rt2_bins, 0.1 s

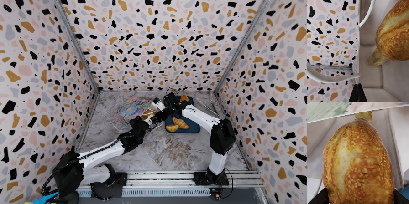R 353 22 157, 19 61 -77, 76 -59 -28, 75. L 310 144 215, 96 8 -28, -24 -37 -90, 2. Camera -133 64 896, 64 -2 -77, -1 -100 2

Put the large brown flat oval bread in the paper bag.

0 128 128 128 128 128 128 77 128 128 128 128 128 128 255
